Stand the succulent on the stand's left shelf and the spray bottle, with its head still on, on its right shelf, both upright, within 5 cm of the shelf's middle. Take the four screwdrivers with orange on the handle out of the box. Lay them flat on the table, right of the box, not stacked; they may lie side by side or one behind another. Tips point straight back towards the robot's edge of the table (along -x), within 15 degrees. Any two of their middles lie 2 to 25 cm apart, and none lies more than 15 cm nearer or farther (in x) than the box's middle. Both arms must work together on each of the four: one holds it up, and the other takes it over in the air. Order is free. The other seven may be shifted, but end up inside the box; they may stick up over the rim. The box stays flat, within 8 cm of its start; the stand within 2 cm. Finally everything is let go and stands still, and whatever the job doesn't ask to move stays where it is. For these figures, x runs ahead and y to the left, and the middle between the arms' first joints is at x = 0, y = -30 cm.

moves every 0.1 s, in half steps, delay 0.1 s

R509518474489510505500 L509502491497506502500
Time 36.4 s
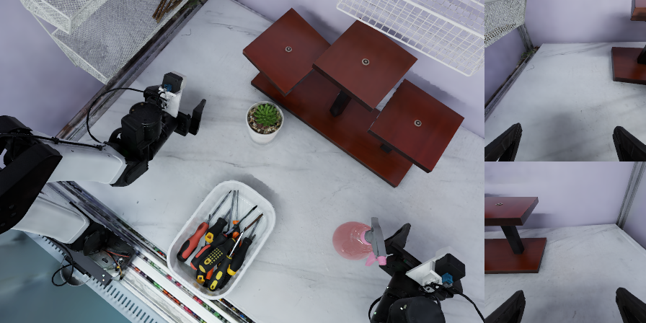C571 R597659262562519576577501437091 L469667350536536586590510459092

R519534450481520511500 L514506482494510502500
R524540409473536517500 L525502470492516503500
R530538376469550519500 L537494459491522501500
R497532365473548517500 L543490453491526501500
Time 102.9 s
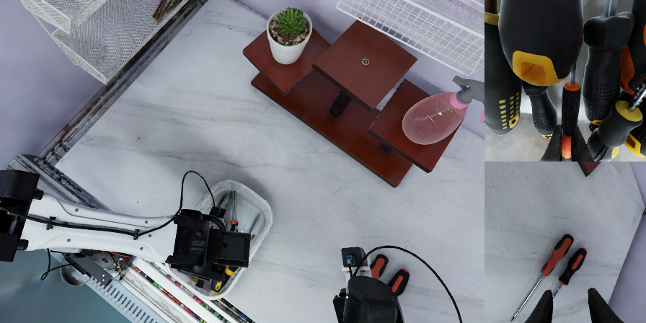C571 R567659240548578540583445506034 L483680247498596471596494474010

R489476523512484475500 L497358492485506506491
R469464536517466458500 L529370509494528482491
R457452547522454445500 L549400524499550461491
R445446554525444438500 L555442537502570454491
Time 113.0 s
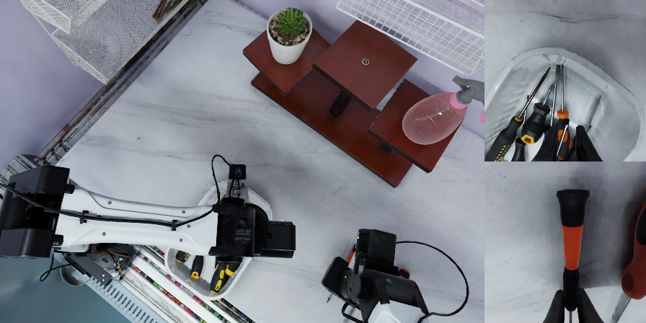C571 R558687242501600504583502445011 L500671276501594534600500497019

R497502478490502503490 L496502501
R497502478490502503490 L497502500
R497502478490502503490 L496502501
R497502482491502501490
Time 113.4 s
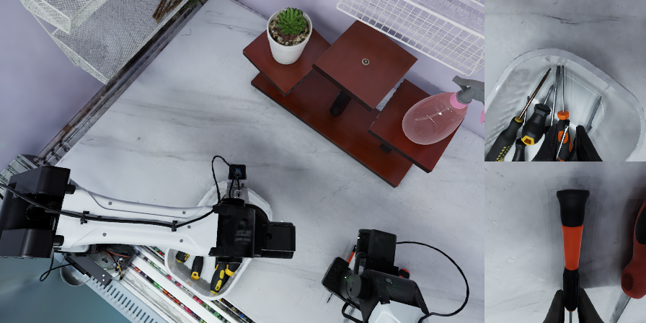C571 R557687241500600502583501444011 L500671276501594534600500497019

R498502487494502502490
R500502493
hold
hold
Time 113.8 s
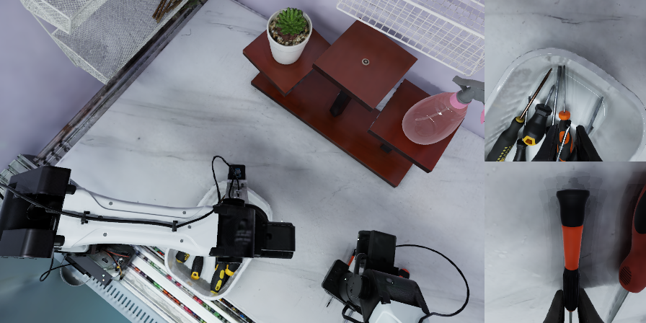C571 R557687239500600499582500443011 L500671276500594534600501497019

hold
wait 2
R500500503502500499517 L504512499498500497494
R500500503502500499517 L510524500498500494494
R500474493498500501514 L512540504498500494500
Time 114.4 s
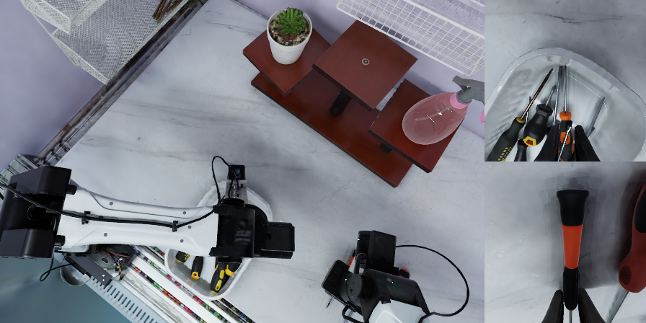C571 R557687239499600499582500443027 L499673277499594534600502497014

R501450484496498501500 L516552506500500493500
R513420498502482479500 L514550510
R525396521514464458500 L512542514499500496500
R522394538524444437500 L515524514
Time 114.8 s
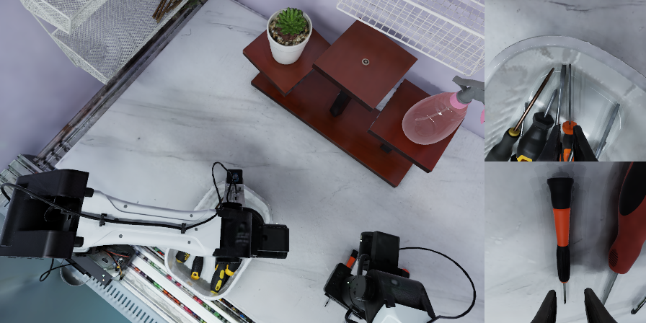C571 R558680238505600499584495447027 L498681277498594534600503497014

R516404543525432428500 L515516511499500496500
R510412542525428424500 L512508506
R511416544525428424500 L509506506
R509426537524432429500 L509504506
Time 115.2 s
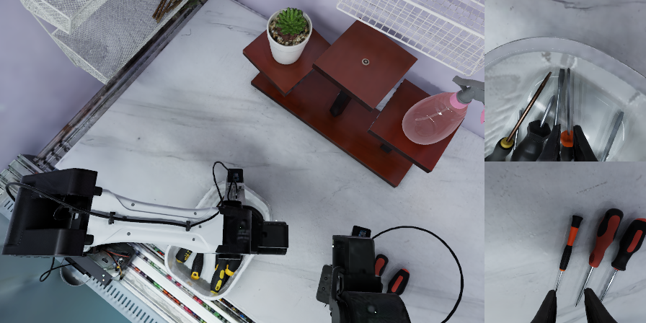C571 R556667243533593518593471478027 L498682278499594534600502497014

R507430537523436435500 L508502504
R505446528517450451500 L508502504
R502456523513460464500 L508502504
R505468521510476476500 L508502504
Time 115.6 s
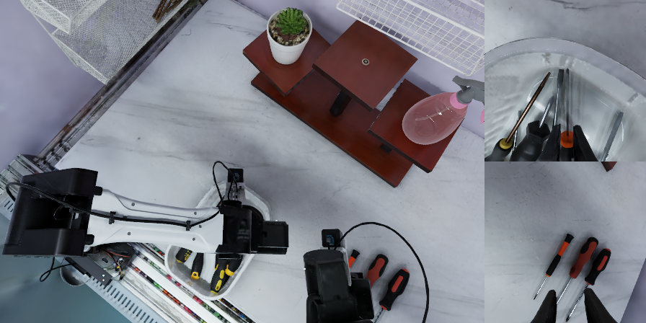C571 R555662245546582534587451503027 L499682278499594534600502497014

R503474518508486484500 L504502502
R503476518510492490500
R502478516511496492500
R500480514511496495500
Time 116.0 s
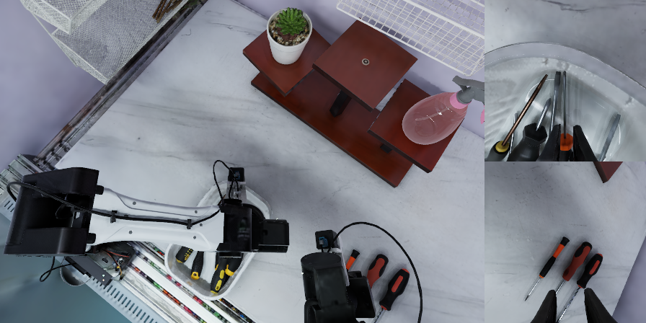C571 R556661245547581536585447507027 L499683279500594534600501497014

R500480514511496495500
R501482512509498496500
R500488507508498497500
R501494504
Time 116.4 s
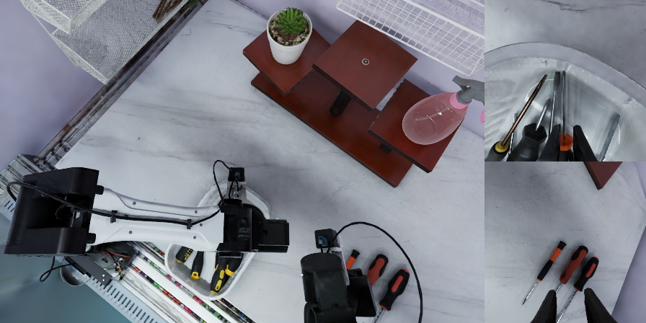C571 R556659247548578540583445506027 L499683279500594534600501497014

hold
hold
hold
hold
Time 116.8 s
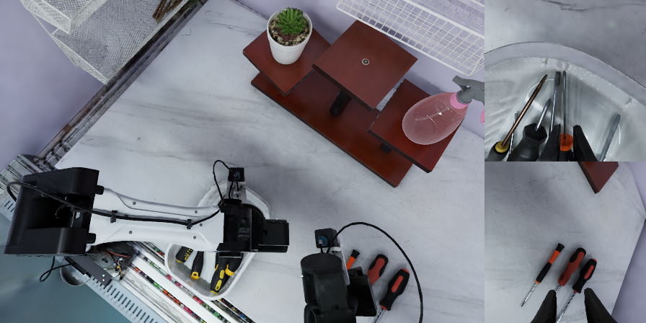C571 R556659247549577541583445506027 L499683279500594534600501497014

L505510504499498498500
L507522507499496496500
L505530511
L503532510499498498500
L503524508
L505516504500500500500
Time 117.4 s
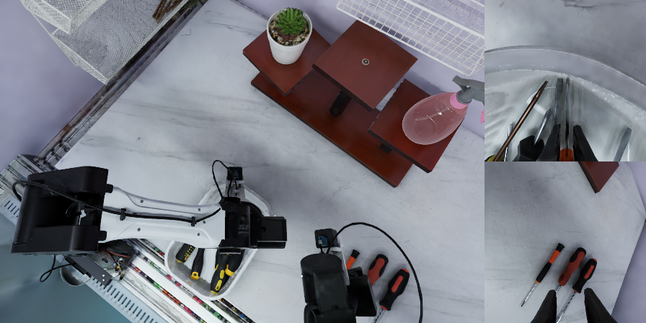C571 R556659247549577541583445506027 L499687280500594534600501499014

L504508502
L504506499
L504504499
L503504500
L503504500
L503504500
L504504499
L503504500
R508496504503498498520 L504502499500502500486
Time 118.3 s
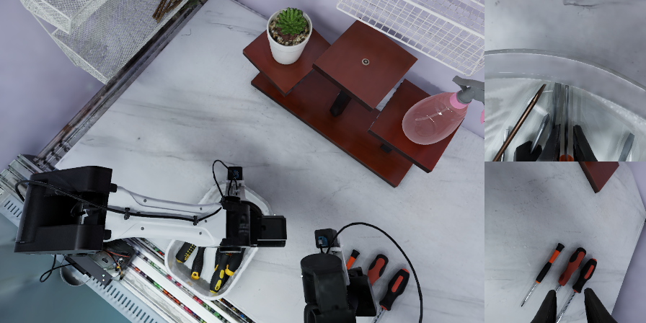C571 R556659247549577541583445506027 L499688281499594534600501499014

R517490507508494497520 L503502498500502500486
R536480509513486491510
R553472509516480488500
R559470507514474482500 L496486508517500503500
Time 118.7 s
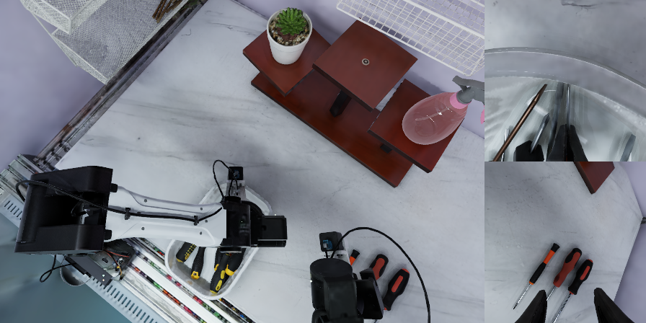C571 R561657246550574545581442506046 L499688281500594534600501499003

R560468509512470479500 L492470516535502505498
R548472513509472481500 L492448523557500504498
R539474514507474483500 L490428527571500504498
R511474519511470477500 L490420531569498500498
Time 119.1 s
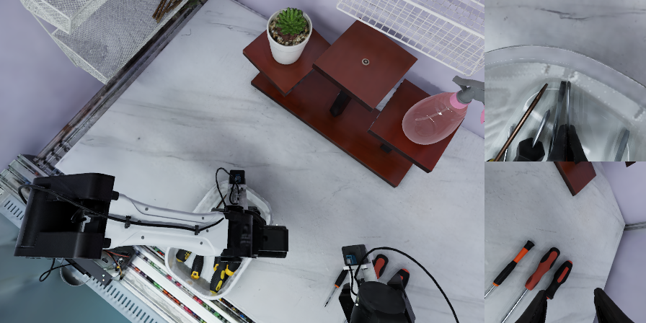C571 R571654244552568552575435510046 L500684281500587549600503496002

R491474519515466472500 L492418537562496498498
R476470517521458468500 L494418541541494496498
R467464519523452464500 L497418541524494495498
R462462519527450462500 L501412539513496494498
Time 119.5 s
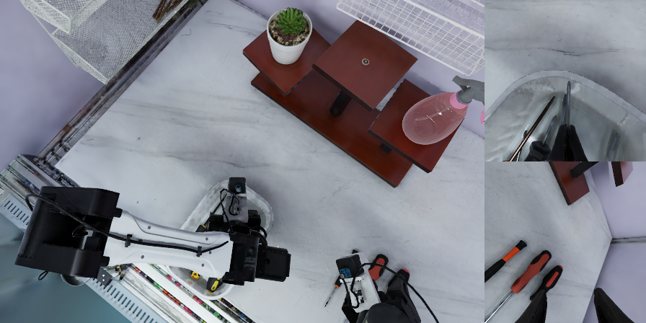C571 R570653243551557565563424517046 L499677284499575566600505497002

R458460520526448460500 L502400540509496491498
R456460521527446459500 L528396515495520486498
R453458521526444457500 L550402491484542484498
R461460518525450455500 L564422472474568487498
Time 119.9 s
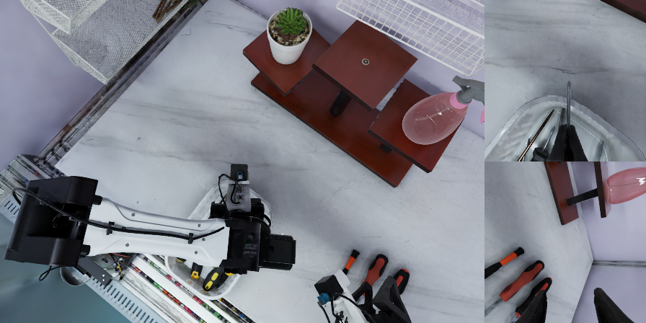C571 R564651243542540582543412521046 L502667287504576565600502492002

R470460514525456453500 L575442461467582489498
R469458515523468457500 L575456457465592493498
R460454516522478462500 L570466450466598497498
R436448531521486475500 L568466447466602497498
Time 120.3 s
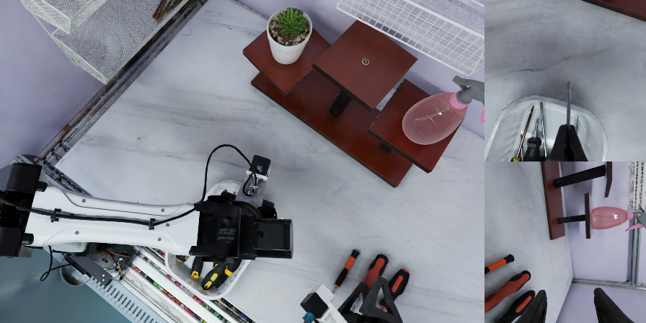C571 R559649244532525591521404519046 L511662283525586544589497455002

R426450538523496484500 L567462443467602494498
R422462543519502492500 L569452441464602491498
R430466542519508496500 L573440441464602487498
R432458543523510501500 L572444442462600488498
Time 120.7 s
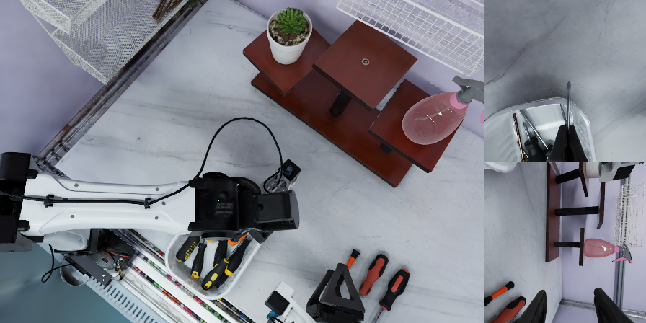C571 R542650250523523594508403522046 L519660277537592513561487422002

R429448545526508506500 L559458441461600493498
R423438550529506509500 L550464440460598496498
R418438553527504510500 L546460440460596496498
R420444549524504513500 L542456446465588493498
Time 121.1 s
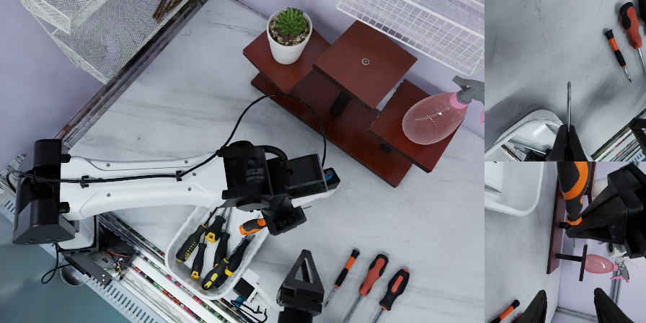C571 R528652256521522595502403522046 L530657273534592480523472407002

R426454545520502511500 L538456453469582490498
R445464534517502510500 L529460465479564488498
R460472526513502508500 L525464477485548486498
R477474516511502509500 L509468481489530488498
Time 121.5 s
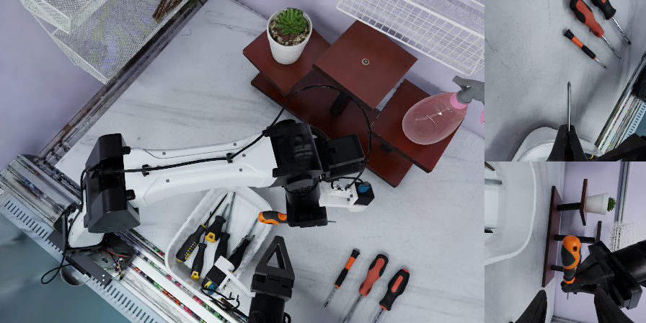C571 R519650261520519596501402519046 L538656270526588462491463408002

R485472513510502510500 L501468484492518489498
R491474511510502510500 L498470487493510490498
R491474511509502509500 L502470489494506492498
R490476510509502509500 L503470490494504492498
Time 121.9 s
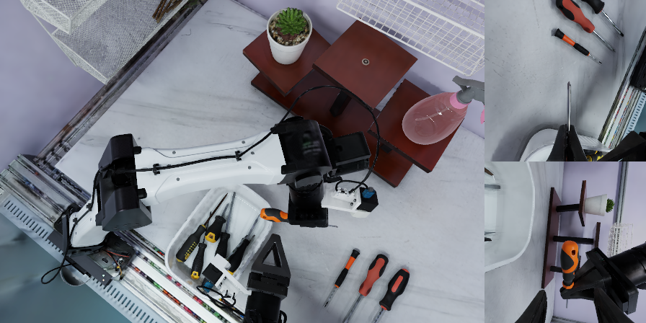C571 R518650261520519596502402519046 L538655269524588459484462409002

R490476510509502509500 L503470490494502492498
R491482509507500507500 L504472492494500492498
R495490506503500505500 L504476495497500492498
R497498502 L503478498498500494498
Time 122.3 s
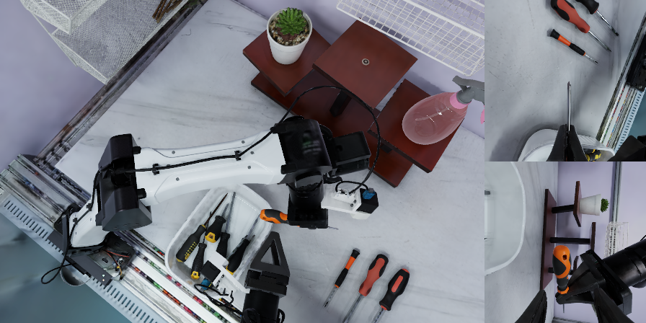C571 R517647262520516597505401515046 L538654268525587456483459410002

L504478499500500493498
L504480502
L501484502
L501488502
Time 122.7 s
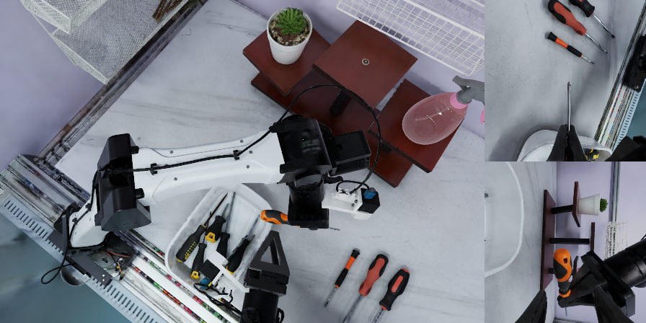C571 R517647263520516597506401515046 L538652268526586456482459410002

L503496500
hold
L500506500
L500506500
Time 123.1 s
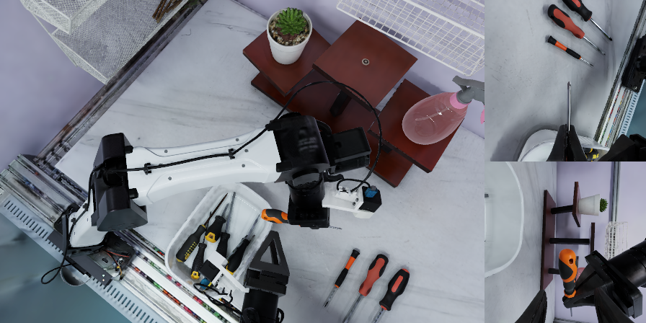C571 R517647263520516597506401515046 L538651268528585456482460410002

L500506500
L500506500
L500506500
L500506500
L500506500
L498506501
L500506500
L500506500
R501500509502496499500 L500506500
R503498518502494496500 L500504500
R512500531501492492500 L500504500
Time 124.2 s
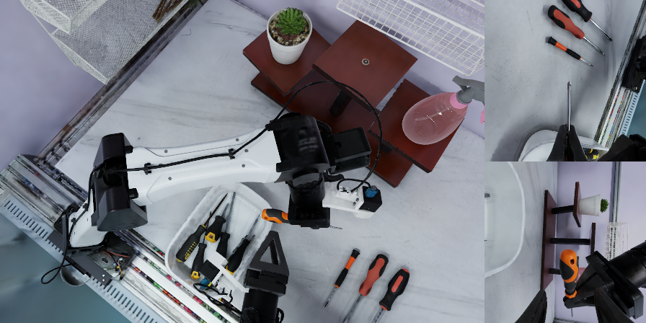C571 R516648263519517597505401516046 L538651268528585456482460410002

R519498541502492489500 L500506500
R518496543503494493500 L500504500
R508492543504494495500 L500504500
R503490539506494498500 L500504500
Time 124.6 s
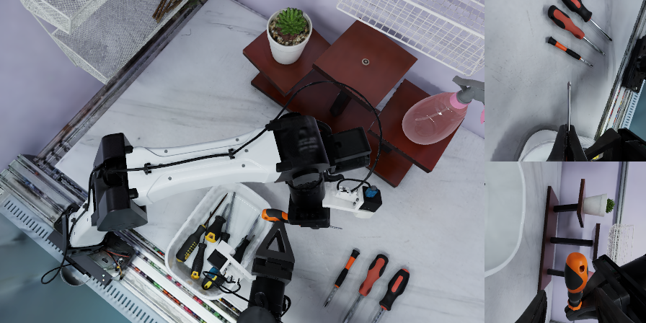C571 R520650269520518596500402518046 L538651268528585456482460410002

R505490538504496499500 L498504501
R506492530 L500504500
R506492523 L500504500
R503492515 L498504501
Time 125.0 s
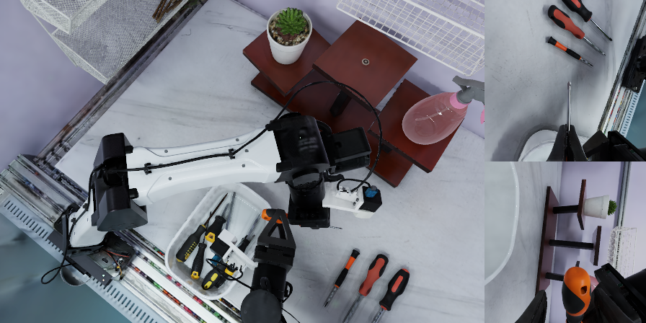C571 R521650273520518596500402518046 L538651268528585456482460410002

R503492510
R503490508
R502488506
R503490505
